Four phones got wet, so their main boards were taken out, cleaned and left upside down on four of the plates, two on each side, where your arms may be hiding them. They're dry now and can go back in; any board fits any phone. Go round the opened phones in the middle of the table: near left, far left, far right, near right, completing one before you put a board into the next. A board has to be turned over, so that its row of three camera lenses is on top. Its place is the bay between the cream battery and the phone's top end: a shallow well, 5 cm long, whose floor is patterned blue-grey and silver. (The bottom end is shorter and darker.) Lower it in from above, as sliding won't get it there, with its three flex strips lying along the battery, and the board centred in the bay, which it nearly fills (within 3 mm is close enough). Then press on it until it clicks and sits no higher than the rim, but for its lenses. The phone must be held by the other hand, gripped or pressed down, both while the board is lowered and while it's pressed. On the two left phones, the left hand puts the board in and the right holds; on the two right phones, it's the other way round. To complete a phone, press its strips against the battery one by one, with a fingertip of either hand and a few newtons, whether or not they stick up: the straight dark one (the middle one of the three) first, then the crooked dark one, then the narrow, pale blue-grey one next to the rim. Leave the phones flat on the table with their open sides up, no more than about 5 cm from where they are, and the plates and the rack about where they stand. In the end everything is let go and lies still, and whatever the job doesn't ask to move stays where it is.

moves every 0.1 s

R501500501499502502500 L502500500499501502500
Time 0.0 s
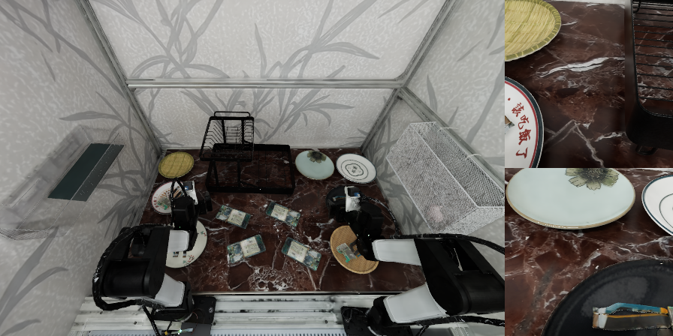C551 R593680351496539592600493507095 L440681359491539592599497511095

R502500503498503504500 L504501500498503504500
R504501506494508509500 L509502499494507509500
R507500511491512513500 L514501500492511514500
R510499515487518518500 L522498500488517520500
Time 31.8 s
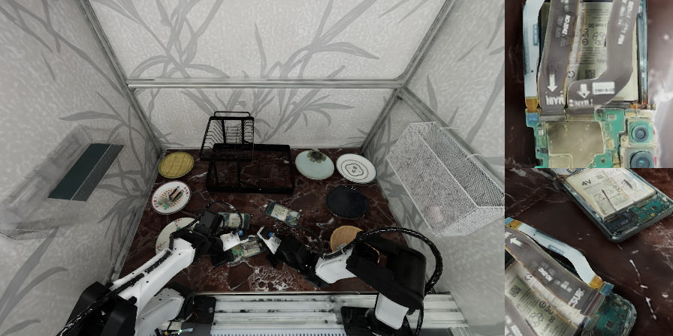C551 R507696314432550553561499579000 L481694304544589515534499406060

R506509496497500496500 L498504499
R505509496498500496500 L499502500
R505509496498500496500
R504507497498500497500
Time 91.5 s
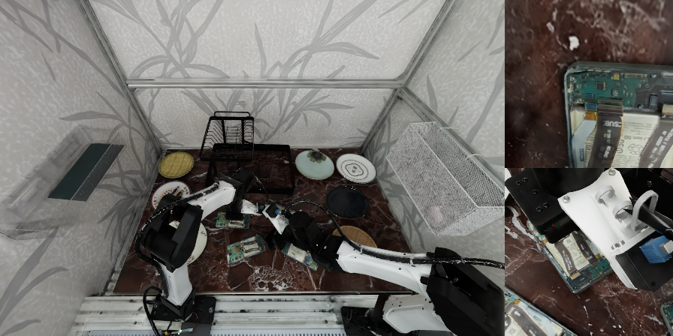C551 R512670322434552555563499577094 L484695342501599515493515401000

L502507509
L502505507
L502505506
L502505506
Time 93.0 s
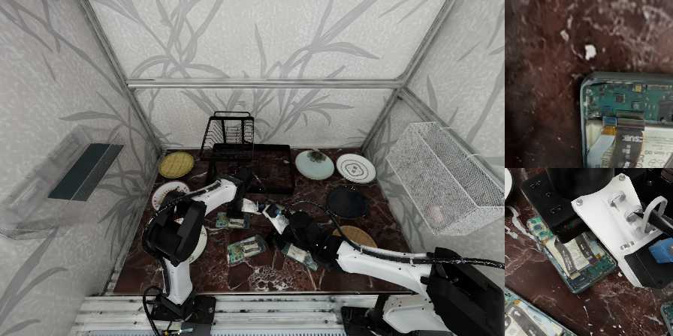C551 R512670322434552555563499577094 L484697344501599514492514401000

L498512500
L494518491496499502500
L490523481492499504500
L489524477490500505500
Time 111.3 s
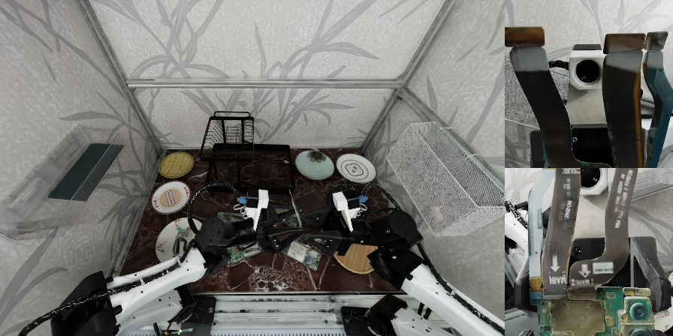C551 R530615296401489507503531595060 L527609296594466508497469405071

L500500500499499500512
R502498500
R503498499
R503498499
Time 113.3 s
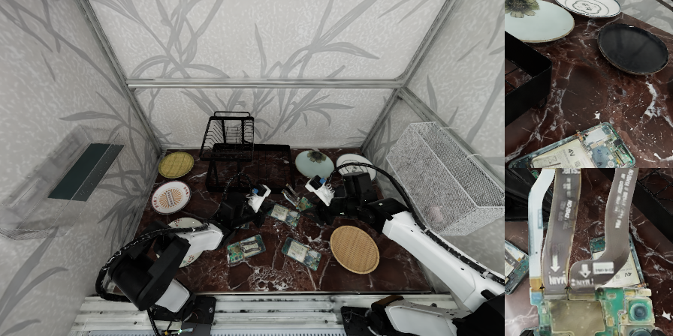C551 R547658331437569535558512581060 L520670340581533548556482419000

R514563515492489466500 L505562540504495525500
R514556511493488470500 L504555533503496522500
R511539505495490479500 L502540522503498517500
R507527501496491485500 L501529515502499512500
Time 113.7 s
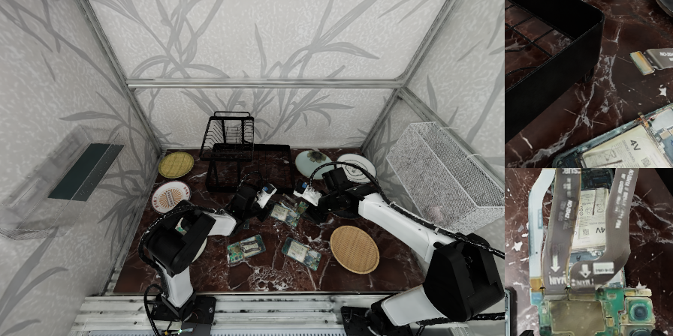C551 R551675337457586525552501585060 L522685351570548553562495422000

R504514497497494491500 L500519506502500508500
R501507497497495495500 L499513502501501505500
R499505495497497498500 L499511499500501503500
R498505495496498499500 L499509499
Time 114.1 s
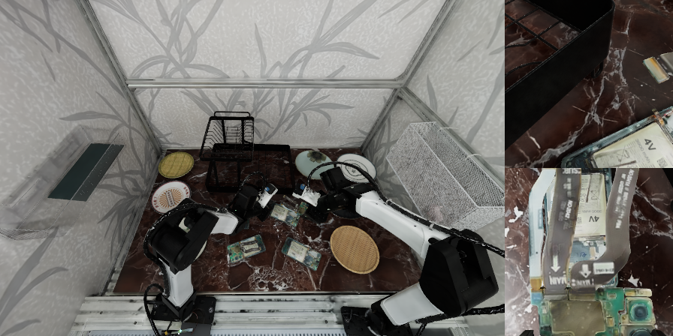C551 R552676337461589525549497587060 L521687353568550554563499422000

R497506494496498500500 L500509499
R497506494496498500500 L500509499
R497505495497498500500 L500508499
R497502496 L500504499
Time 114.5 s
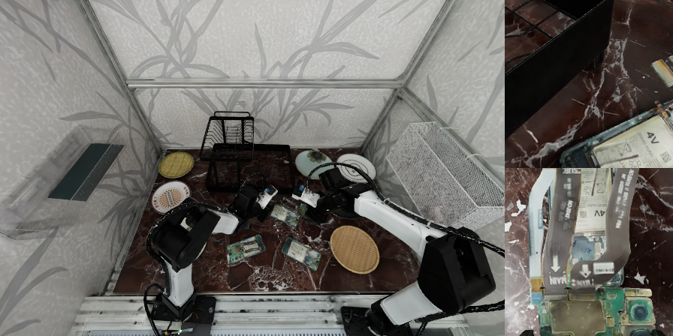C551 R552678336462590522548499588060 L521689352567551554563499422000

R497500498
R498499499
R498499500
hold
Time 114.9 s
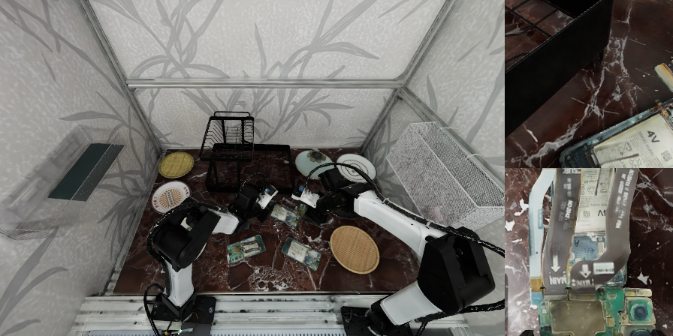C551 R552678336462590522548499588060 L521689352567552554563500422000

hold
hold
hold
hold
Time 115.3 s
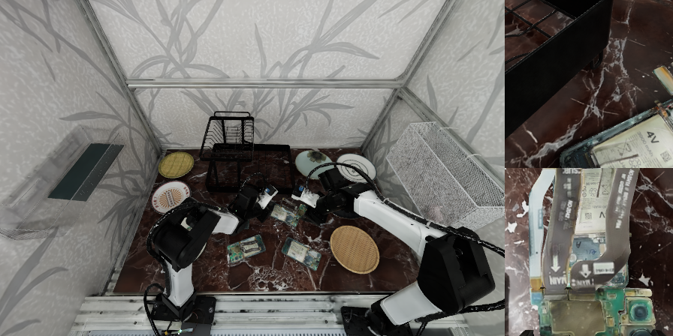C551 R551677336461590521548500588060 L521689352567551553562500422000

hold
hold
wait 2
R496506503 L500508500
R492513505 L501516500
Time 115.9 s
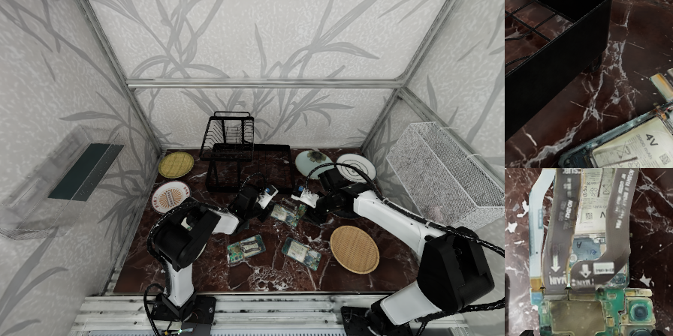C551 R551678336461590521547500588060 L522690352568551554562500422000

R488518508500499501500 L500522499
R487519510 L500524499
R488519511 L499520498
R488517510502500501500 L500516499
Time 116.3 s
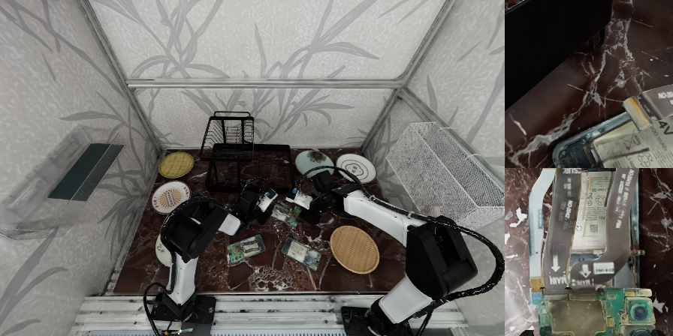C551 R547684337461590519545501589060 L522696353567552553562499422000

R491511508 L499511499
R493510507 L499507498
R496510506 L498508496
R497512505 L497508496
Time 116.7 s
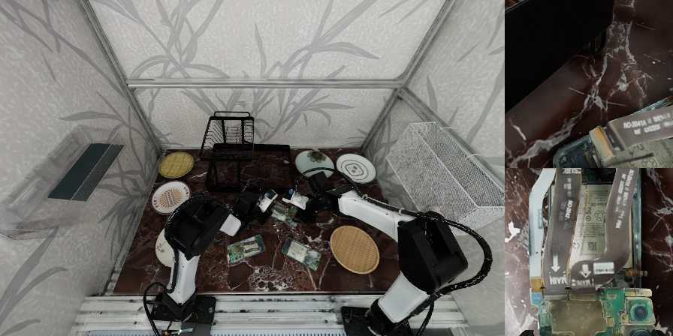C551 R544688340460589520544500590060 L522697353568549554562500422000

R498511503 L497508496
R499511501 L497509495498500502500
R501512499 L496511494497500503500
R501514499 L495512494496500503500
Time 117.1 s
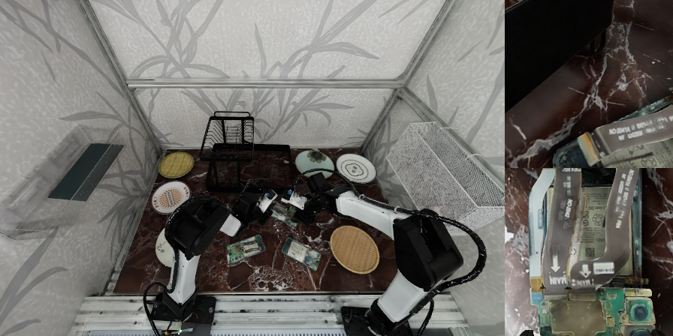C551 R544689340459589520544500590060 L522697353568549554562500422000

R501515500 L495513493496500504500
R501513500 L495513493496500504500
R501509499 L495513493496500504500
R501506499 L495513493496500504500
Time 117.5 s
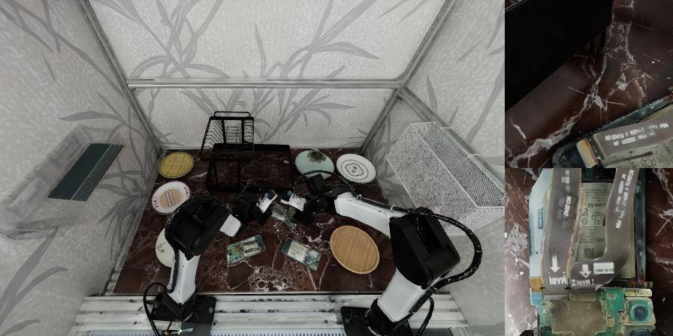C551 R544692340459589520544500590060 L522697353568549554562500422000

R502505499 L495513493495500504500
R502505499 L496512494495500504500
R502505499 L496512494495500504500
R502504499 L496512494495500504500
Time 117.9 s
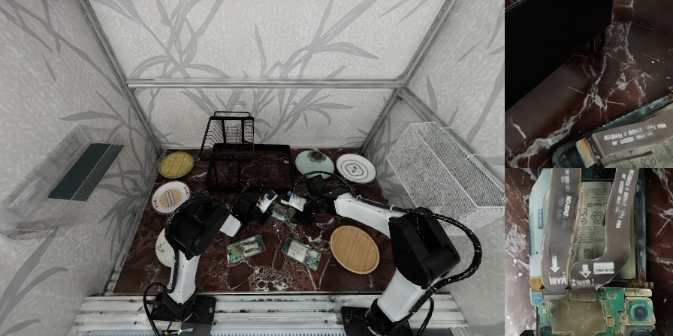C551 R544693340459589520545500589060 L522697353568548554562500422000

R502503499 L496511495496500503500
R502502499 L496510495496500503500
R502501499 L496510495496500503500
R502501499 L496510495496500503500
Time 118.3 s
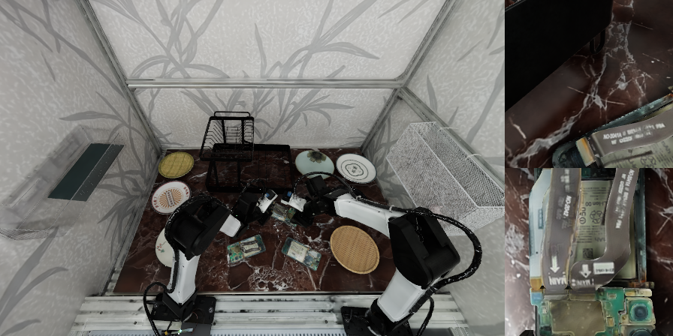C551 R544693340459589521546500589060 L522697353568548554562501422000

R501501499 L496510495496500503500
L496510495496500503500
L496510495496500503500
L496510495496500503500
L496510495496500503500
L497510495496500503500
L496510495496500503500
R501503498 L496510495496500503500
R501506498 L496510495496500502500
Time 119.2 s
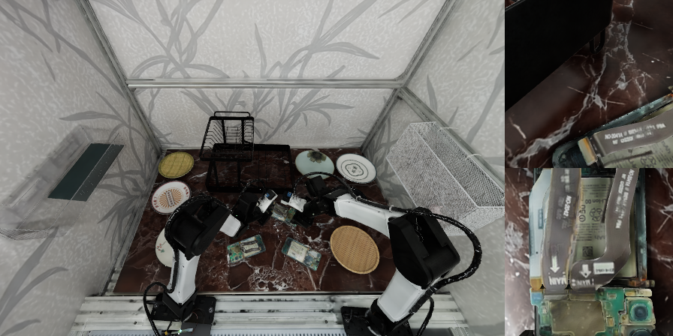C551 R544694340460589520546500589060 L522697353568549554562501421000

R501507498 L496510495496500503500
R500508501 L497510495496500503500
R499508503 L497510495496500502500
R499507503 L496510495496500502500
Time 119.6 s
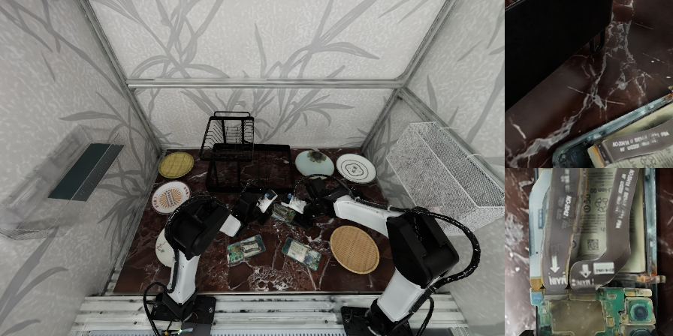C551 R544696339460590520546500589060 L522697353568549554562501421000

R500505502 L496510495496500502500
R500503502 L496510495496500502500
R500503501 L497510495496500502500
R500503501 L497509495496500502500
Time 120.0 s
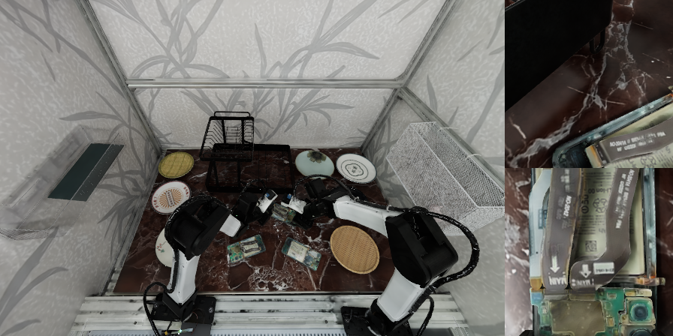C551 R544696340460589521546500589060 L522697353568549554562501421000

R500503501 L496510495496500502500
R500503501 L496510495496500502500
R500502500 L497510495496500502500
L497510495496500502500
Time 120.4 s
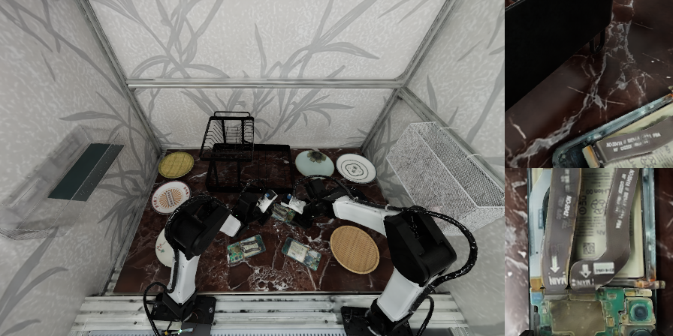C551 R544697340460589521546500589060 L522697353568549554562501421000

L496510495496500502500
L496510495496500502500
L496510495496500502500
L497510495496500502500
L496510495496500502500
R500500499499500500514 L496510495496500502500
R500500499499500500513 L496510495496500502500
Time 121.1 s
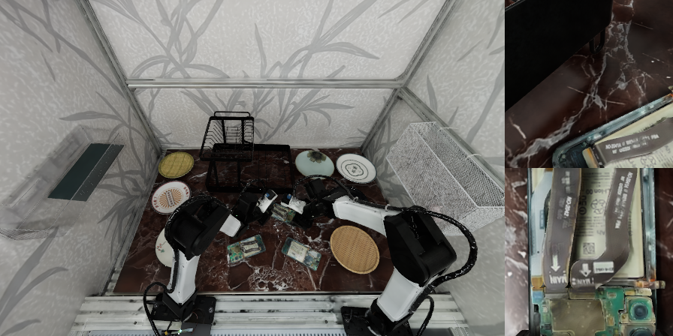C551 R544697340460589521546500589064 L522697353568549554562501421000

R500500499499500500508 L497510495496500502500
L496510495496500502500
L496510495496500502500
L497510495496500502500
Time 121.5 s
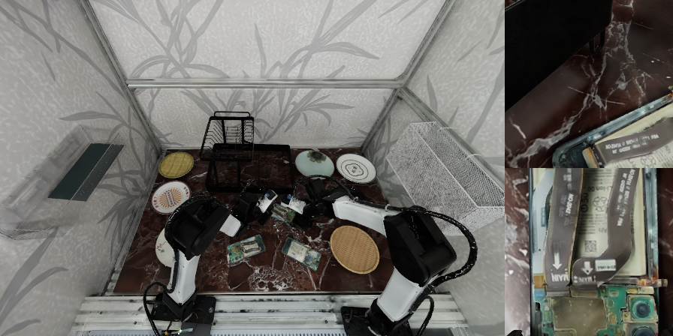C551 R544697340460589520546500589072 L522697353568549554562501421000

R503492499500504500500 L497510495496500502500
R505485498499507500500 L497510495496500502500
R504483499499516499500 L496510495496500502500
R503481500499525498500 L496510495496500502500
R500482503500531497500 L497510495496500502500
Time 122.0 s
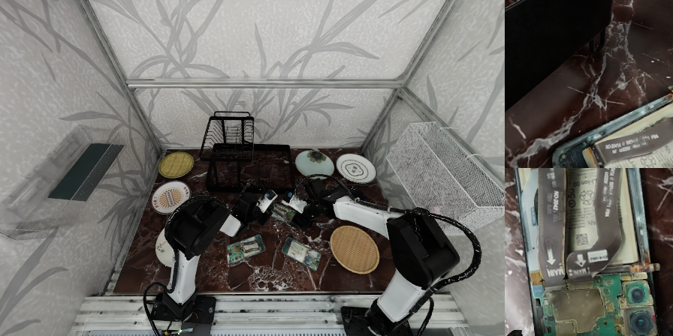C551 R545695339464591522558502582072 L522697353568549554562501421000

R498484504500534497500 L496510495496500502500
R500489506500534496460 L496509495496500502500
R501489508500534495460 L496510495496500502500
R501489510500531494460 L497510495496500502500
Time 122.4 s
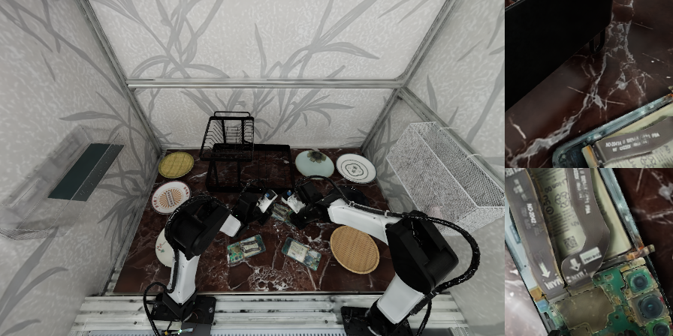C551 R544695338477593527579502562028 L522697353568549554562501421000

R500490512500529494467 L496510495496500502500
R501496511499526494477 L496510495496500502500
R503502507498524493500 L496510495496500502500
R504505505499518494500 L497509495496500502500
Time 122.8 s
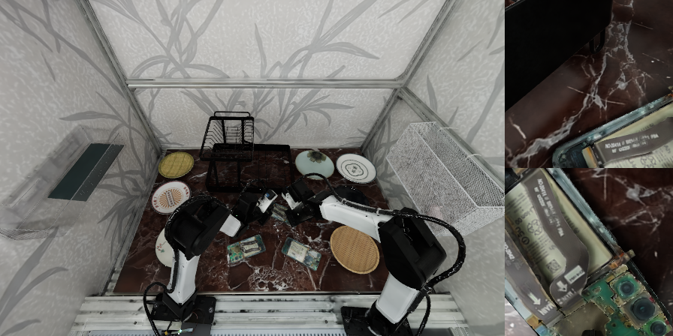C551 R543695340486595528590500544000 L522697353568549554562501421000

R503505505501513496500 L497510495496500502500
R503501505503509497500 L496510495496500502500
R502499506503506498500 L496510495496500502500
R501502506503503498500 L497510495496500502500
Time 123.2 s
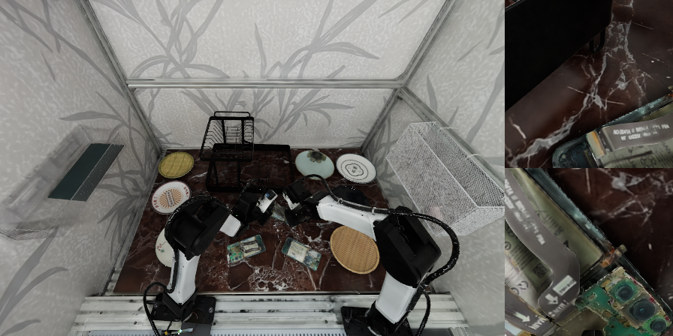C551 R543696339491596527593499536000 L522697353568549554562501421000

R501507506503502498500 L496510495496500502500
R508522491496501494500 L496510495496500502500
R516536476488501490500 L497510495496500502500
R516534476489501490500 L497510495496500502500
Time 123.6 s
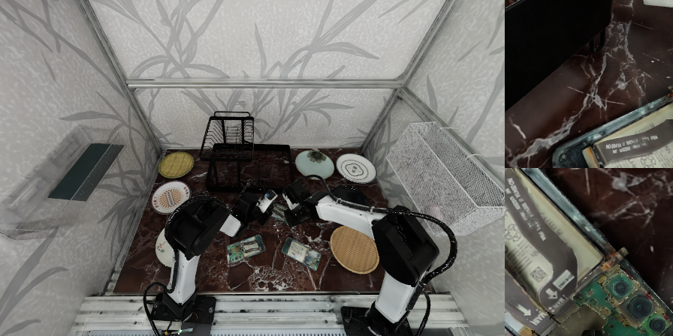C551 R543697339491596527594499535000 L522697353568549554562501421000

R515533477489501491500 L497510495496500502500
R515532478489501491500 L496509495497500502500
R515532478489501491500 L497509495497500502500
R511521485493501493500 L496509495496500502500
R508510492497501495500 L496509495496500502500
R504499499500501497500 L497509495497500502500
R500489506504501499500 L497509495497500502500
R500489506504502498500 L496509496497500502500
R500490506504502498500 L496509496497500502500
R501490505504501498500 L497509495497500502500
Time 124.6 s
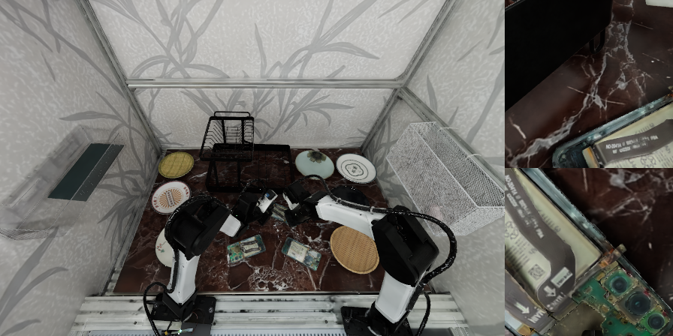C551 R544697339492596527594498535000 L522697353568549554562501421000

R500490506504501499500 L497509495497500502500
R500490506504501499500 L497509495497500502500
R500490506504501499500 L497509495497500502500
R500490506504501499500 L496509495497500502500
R499491505503501500500 L496509496497500502500
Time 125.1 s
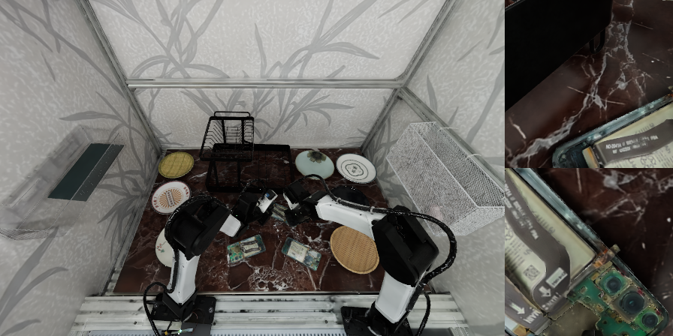C551 R544697340494596528594496534000 L522697353568549554562501421000

R498492505 L497509496497500502500
R498494503 L497509495497500502500
R499495502 L496509495497500502500
R499496501 L497509495497500502500
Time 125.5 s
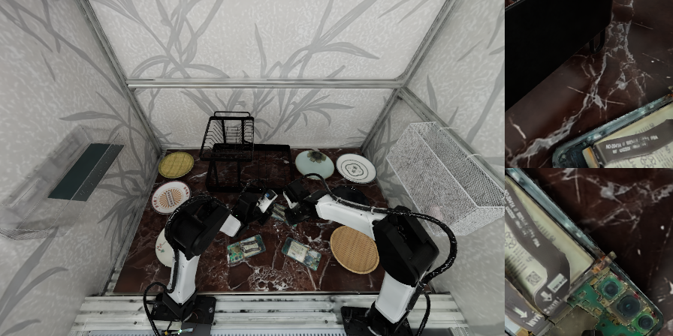C551 R544695341494595529594496534000 L522697353568549554562501421000

R499497500 L497509495496500502500
L497509496497500502500
L497509495497500502500
L497509496497500502500
L496509496496500502500
L503490504503500498500
L509471512510500493500
L506460509510500493500
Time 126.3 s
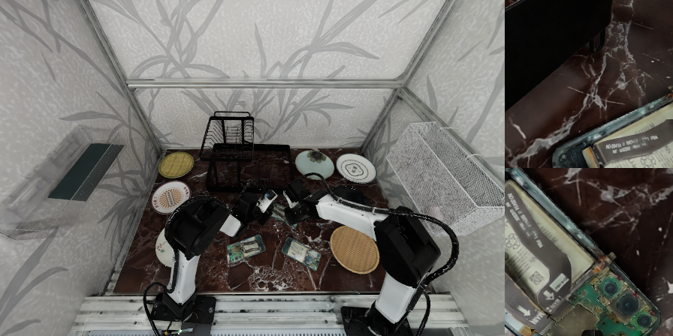C551 R544695341493595530594496534000 L522697353568549554562501421000

L503449507510500493500
L502451507509500493500
L505452511511500492500
L505450514512499491500
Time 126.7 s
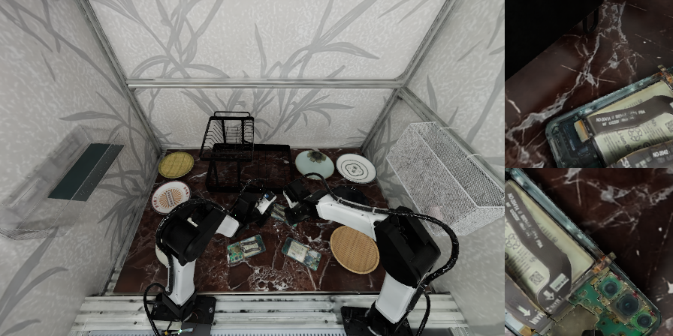C551 R544695341493595530594496534000 L520697350566555551562498421000

L503448512512499491500
L489444505508497494500
L478440500506495496500
R496496501497494499500 L461438498505492499500
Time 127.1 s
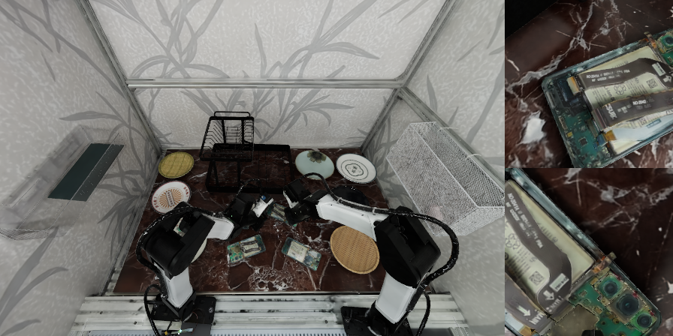C551 R544695341494595530594496534000 L513694343562563547563495423000

R492490502495488498500 L447441499504489501500
R488489504492482498500 L438449499503486503540
R488497502489478497500 L433458498503485504540
R491511496485476494500 L432465497502483504540
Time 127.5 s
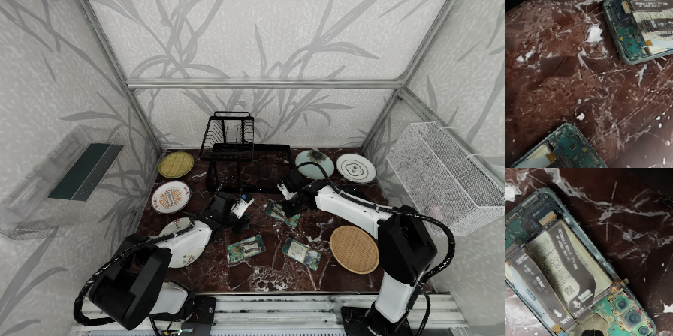C551 R538686345488595528588497547000 L490688335548574547574494434043

R494521492483475492500 L431469497503482505540
R494521491482474492500 L431471498503481505540
R494518492483474493500 L431473498504480505529
R493516493483474494500 L430477496504478505513
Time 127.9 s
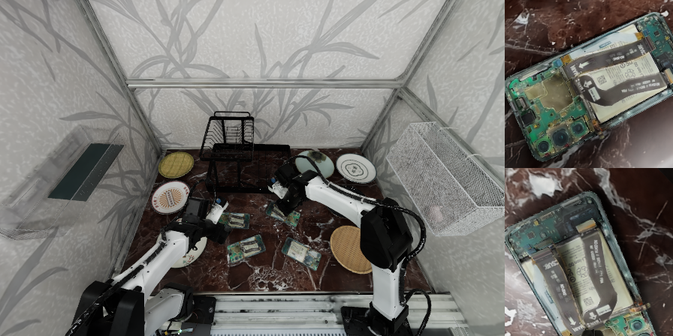C551 R533688346489598515575499566000 L466687326530584545588493453092

R494516492483474494500 L430480494504476506505
R495519491483475494500 L431482492503474506500
R496521489482475494500 L431483491503473507500
R497525488482476494500 L438484493504475507500
